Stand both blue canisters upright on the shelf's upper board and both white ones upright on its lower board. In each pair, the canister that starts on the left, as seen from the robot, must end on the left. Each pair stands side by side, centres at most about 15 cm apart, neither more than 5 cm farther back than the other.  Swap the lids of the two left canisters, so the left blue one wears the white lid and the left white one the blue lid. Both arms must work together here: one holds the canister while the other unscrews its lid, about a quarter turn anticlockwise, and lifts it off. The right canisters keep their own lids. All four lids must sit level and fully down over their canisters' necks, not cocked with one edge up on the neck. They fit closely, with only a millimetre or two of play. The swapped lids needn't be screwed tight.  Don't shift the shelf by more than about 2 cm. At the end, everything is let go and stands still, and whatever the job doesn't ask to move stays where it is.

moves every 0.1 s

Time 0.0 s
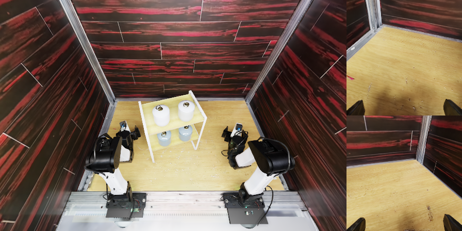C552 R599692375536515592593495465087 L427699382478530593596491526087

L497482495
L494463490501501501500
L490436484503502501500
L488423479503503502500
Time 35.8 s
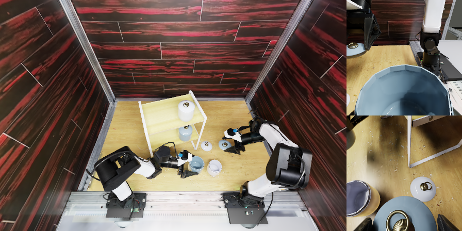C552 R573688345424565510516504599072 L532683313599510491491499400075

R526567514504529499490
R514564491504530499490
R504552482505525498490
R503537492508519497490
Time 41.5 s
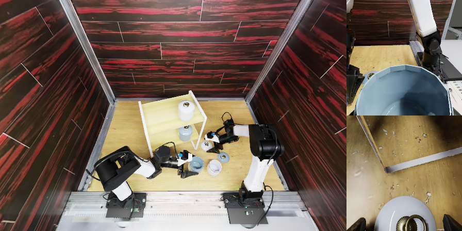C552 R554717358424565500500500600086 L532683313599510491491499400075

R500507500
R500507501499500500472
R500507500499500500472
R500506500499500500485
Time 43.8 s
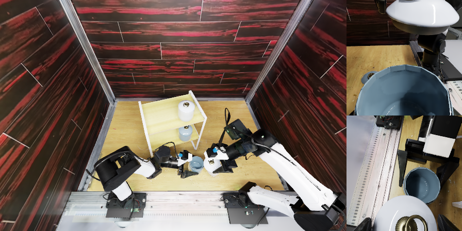C552 R540661308439578488484503599073 L532683313599510491491499400075

R457507521502511500490
R462508522504510501490
R471505519506508503490
R477506517506506503490
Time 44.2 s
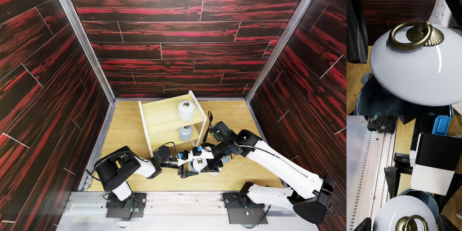C552 R530667310441580489489506599073 L532683313599510491491499400075

R485503515506505503490
R490498513506504503490
R494494512506503504490
R495493510505502503490
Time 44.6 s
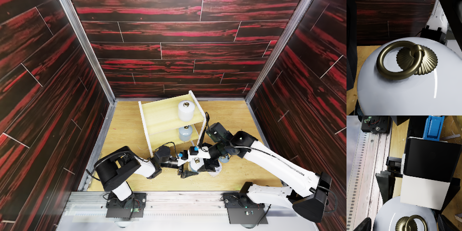C552 R528668312440580491492505600073 L532683313599510491491499400075

R496494508505501503490
R496494508505501503490
R497494507504501503490
R498495505503501502490
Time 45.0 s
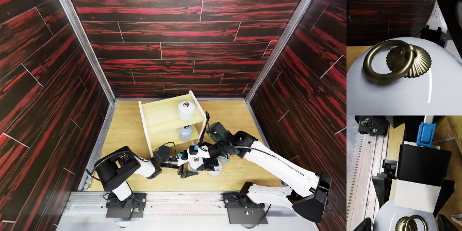C552 R527668313439579494492502600073 L532683313599510491491499400075

R499496503
R500496502
R500497501
R501497500
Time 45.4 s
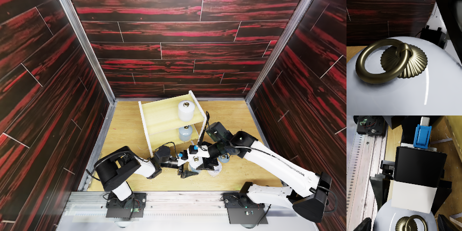C552 R527668313439579495493501600073 L532683313599510491491499400075

R500497500
R500498500
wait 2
R498506499
R496514499
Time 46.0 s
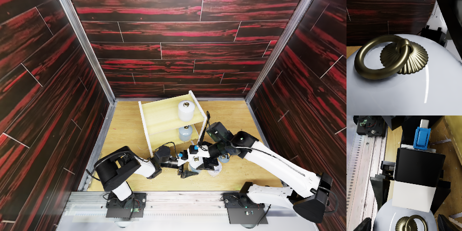C552 R526667314438578495493500600073 L532683313599510491491499400075

R497518499
R498520498
R500517498
R501514499
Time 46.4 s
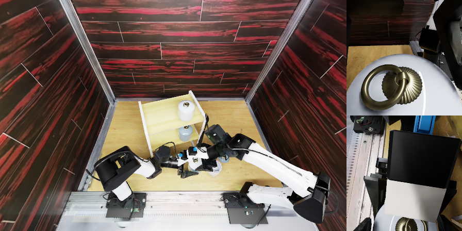C552 R526672314438579496494501600073 L532683313599510491491498400075

R506511499
R510509499
R512508498499499501490
R514508497498498503490
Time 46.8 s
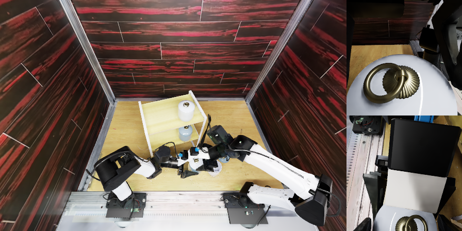C552 R527672314436576496494500600073 L532683313599510491491498400075

R513509497498498505490
R511510496499498507490
R510512496499499508490 L499501498
R509513496498499508490 L499502497
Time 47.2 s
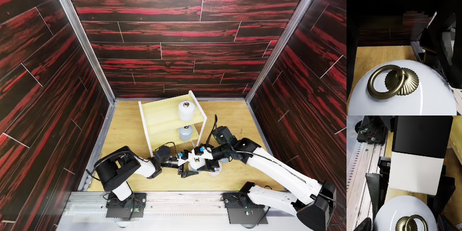C552 R528672314426568495493499600073 L532682313599510492492499400075

R507512496498500505490 L499502497
R504511496 L499502497
R501507496 L499502498
R499503496497500498490 L499502498
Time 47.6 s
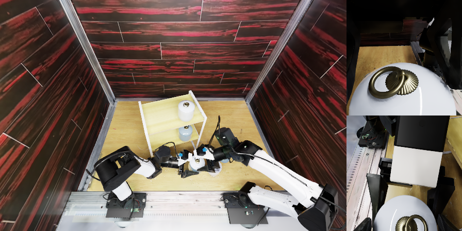C552 R528672314423564495493498600073 L532682313599510491491499400075

R499502497497500498514 L499502498
R500502498498500498514 L499502498
R500501499498500498511
R500502498 L501498502
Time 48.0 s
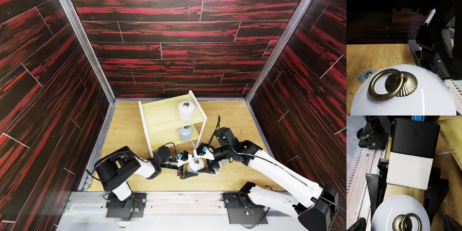C552 R528672314423564496493499600085 L531684312599511489489497401075

R500503498498500498500 L502496503
R501504498498500498500 L502496503
R501504498498500498500 L502496503
R500504498498500498500 L502496504
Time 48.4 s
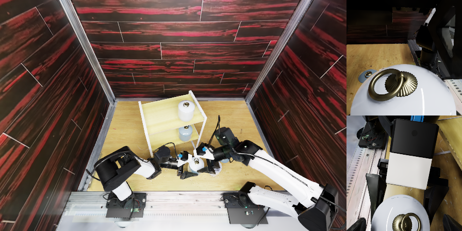C552 R528672314423564495493499600085 L531684312599511489489497401075

R500503498 L502497504
R500502499 L502497503
L502497503
L502497502
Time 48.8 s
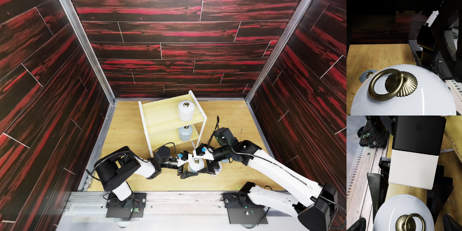C552 R528673313424565494493501600085 L531683312599511490490498401075

L501497502
hold
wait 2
R514488501
R528476502
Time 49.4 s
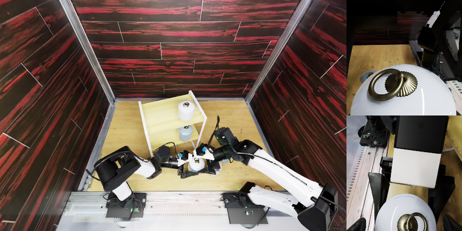C552 R530671314425566495495501600085 L532683313599510490491498400075

R548483508500504500500 L484496504500492500490
R562498507500507501500 L467493509500483500490
R566526504498509500500 L450480513500471500490
R562544502497509501500 L444471516499463501490
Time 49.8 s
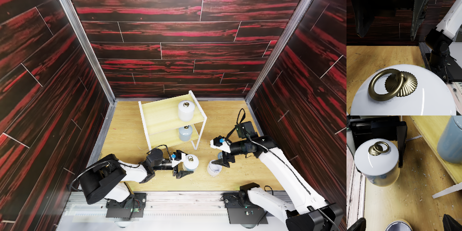C552 R550671323426567511513498599085 L522676314599507507507502400075

R558552500497508502500 L452458517497458501490
R557549503499508503500 L461457519493454504490
R555545507502508504500 L470464518487453509490
R553545509503508504500 L474465524485451512490
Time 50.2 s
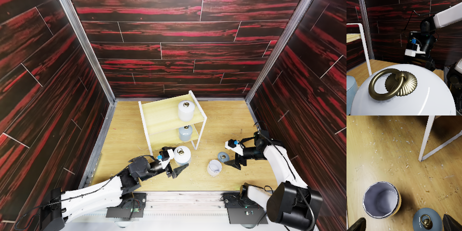C552 R573687328430568522533503594085 L513649313591495541542502409075

R544549511504509504500 L469464530487447513490
R536551516506511502500 L462461531490444512490
R525544516507510501500 L455456531493443510490
R519536516507510501500 L449451530495443508490
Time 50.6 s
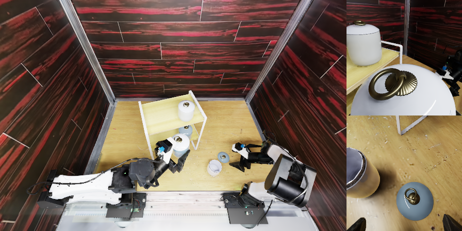C552 R585703332433567531545504589085 L508628318564505576577497436075

R510520512506507501500 L445459535497444507490
R503510506504504502500 L444468539498445507490
R497502501502502503500 L449493546498450507490
R495501497500502505500 L457511552499454508490
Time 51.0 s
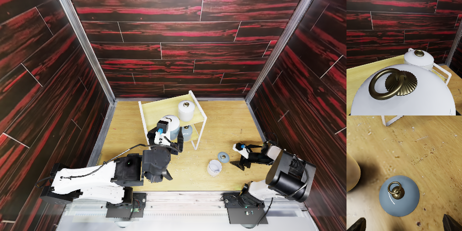C552 R589707336436568537548497588085 L497615330519508598598496481075

R493500495499501505500 L464525553499459508490
R492500494499501506500 L473527550499465507490
R493500494498501505500 L480522538499475503490
R495500495498501504500 L483517528500482501490
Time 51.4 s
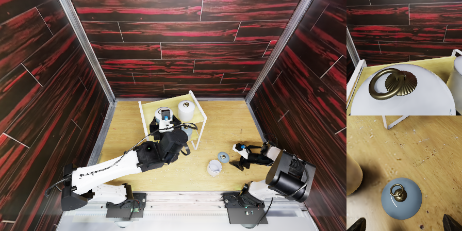C552 R588707336435566538549498587085 L490624347485510598599503515075

R497500497 L486511516501489499490
R498500497 L489510511501493500490
R499501497 L492510506501495501490
R499501498 L495512503499497504490
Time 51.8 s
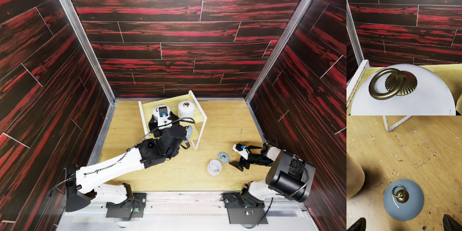C552 R587707335434565538549500587085 L488624351479509597598498521075

L496511501499498505490
L496510500499498505490
L496509500498498505514
L495508500498498505512
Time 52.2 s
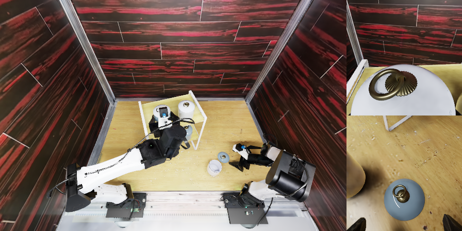C552 R587707335433565537549501587085 L488625351479508597598498521080

L495506500498498505510
L495506499498498505500
L495507499498498505500
L495507499498498505500
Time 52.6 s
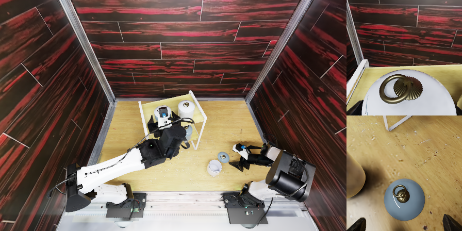C552 R587707335433565537550501587085 L488625351479508597598497521085

L495507499498498505500
L496507499498498505500
L497506500498499504500
L498505500498499503500
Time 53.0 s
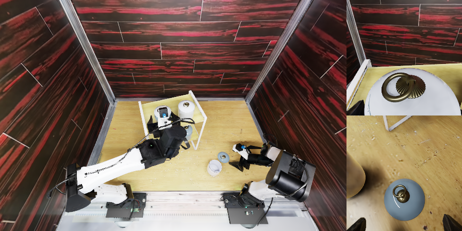C552 R587707335433565537550501587085 L487625351478508597597500522085

L499504500
L499503500
hold
hold
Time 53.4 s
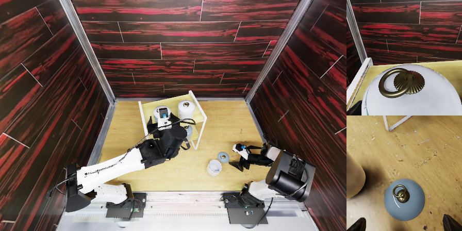C552 R587707335433565537550501587085 L487627351477509597597502523085

hold
hold
hold
hold
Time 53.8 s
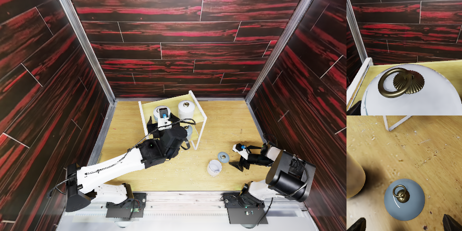C552 R587707335433565537550501587085 L487627351477509597597503523085

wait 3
L503498486501506499500
L506497472501512499500
L504497449500520499500
L500497433500526500500
L520508444500526502500
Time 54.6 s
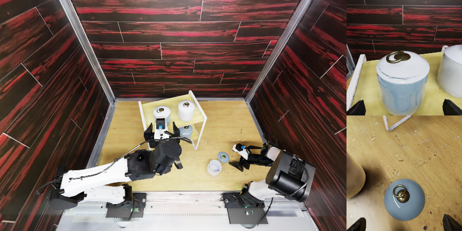C552 R587707335433565537550501587085 L489623335500508600600497500085

L542522461499523504500
L563542478499523506500
L575553483499527507500
L568562484499535503500
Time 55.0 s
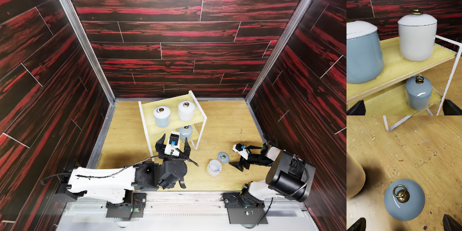C552 R587707335433565537550501587085 L505637327521511597597506478085

L559558483499540497500
L550559482499544494500
L545559482499547493500
L545557481499549491500
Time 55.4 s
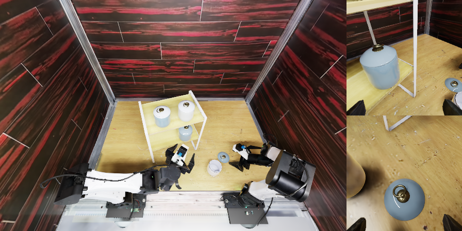C552 R587707335433565537550501587085 L516664325553519583583508445085

L548555478499551490500
L554554474500552490500
L555549471500554489500
L556536470502553486500
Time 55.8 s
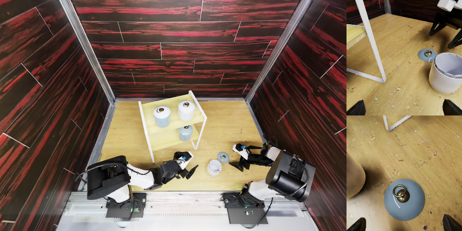C552 R587707335434565537550501587085 L528694325579530553555503417085

L555524470503551484500
L549505471505544482500
L543491474506538481500
L526480477507527484500
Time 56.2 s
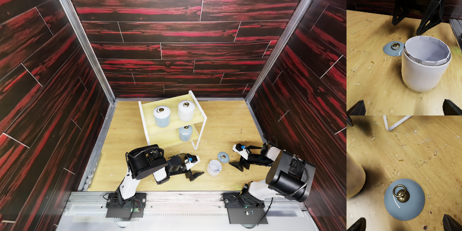C552 R587707335434565537550501587085 L541706322595525521523496403085

L513481480506518488500
L504484482505512492500
L501488486504508494500
L500492489504506496500
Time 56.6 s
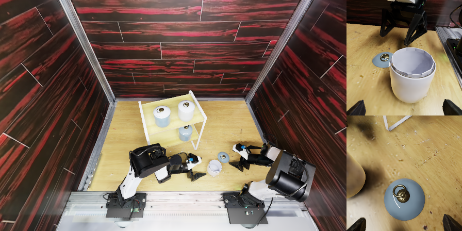C552 R587707335434565537550501587085 L543703319597518513514497401085

L499494490503505497500
L499497491502504498500
L498500494
L498502496
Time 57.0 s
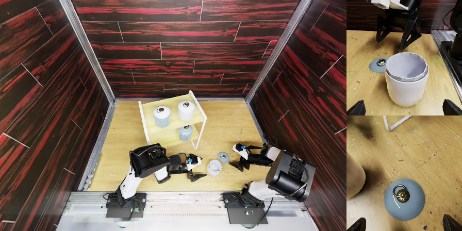C552 R587707335434565537550501587085 L543701318598515510511499401085

L498502499
hold
hold
hold
R491508505 L513505502500501500500
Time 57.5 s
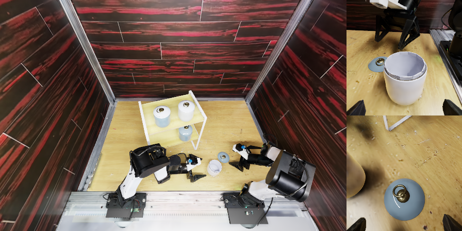C552 R587707335434565537550501587085 L543702317598515510510499401085

R482517510 L525509504500502499500
R476521514 L534511506500502498500
R479518519 L537511503500503497500
R489514520503503499500 L534510501500503497500
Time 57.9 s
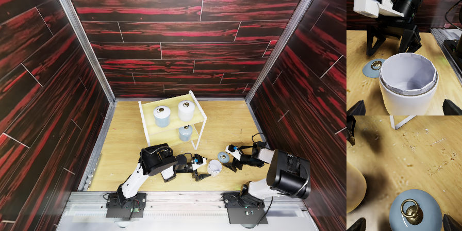C552 R579714336432565534547504588085 L553707319599514507507500400085

R496512519504504498500 L532509501500502497500
R501507514504504499500 L528508501499502497500
R502503510503502499500 L526506501499502497500
R502500508503501499500 L518503501
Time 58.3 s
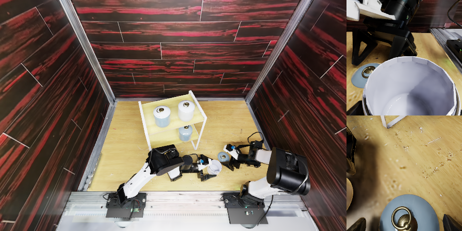C552 R578716339434565537550502587085 L561710320599512505505500400085

R501500505 L511500500
R500499505 L506498498
R500499504 L505498498
R500499503 L505498498
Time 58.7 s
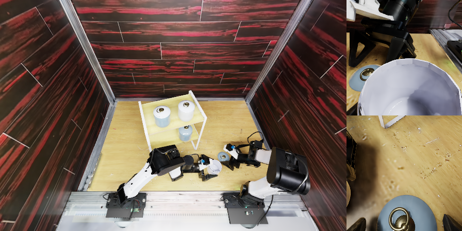C552 R578716339434565538550501587085 L562710320599511504504500400085

R500500502 L504499499
L502500500499500500472
L501501501499499501472
L500502501500499501484
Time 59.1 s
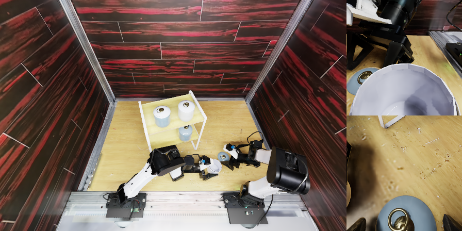C552 R578716340434565538550501587085 L563710319599510504504499400074

L500502501500499501485
L500496500500500501485
L500489500
L500483500
L500478500
L499479500
L499479500
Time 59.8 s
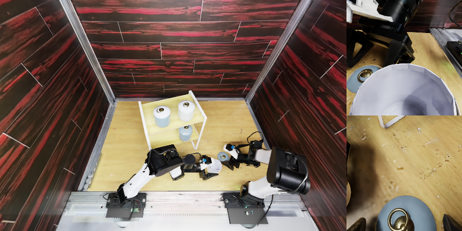C552 R578716340434565538550501587085 L563709320599515504504497400074

L499479500502500496490
L499479500502500496490
L500479500502500495490
L499479500502500495490
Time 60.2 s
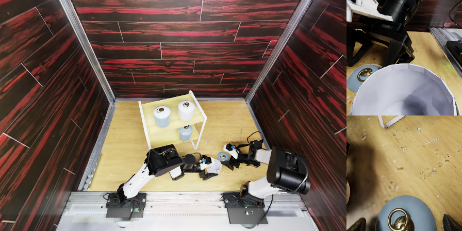C552 R578716340434565538550501587085 L562709319599515504504497400074

L500479501503500495490
L502481501503500495490
L502486501502500496490
L501493501502500497490
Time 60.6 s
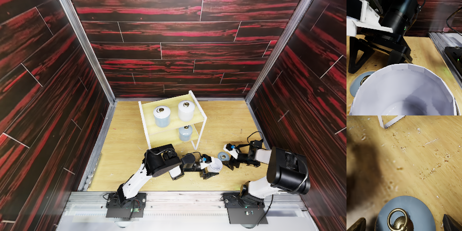C552 R578716340434565538550500587085 L563705320599513504504498400074

L501496501
L501497501
L501498500
hold
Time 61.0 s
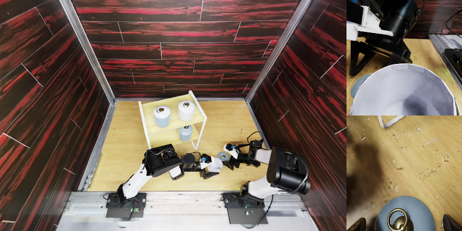C552 R578716340434565538550500587085 L563704320599511504504499400074

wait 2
L500502500
L500503500
L500503500
L500502500
L500502500
R500502500 L486493497500501501490
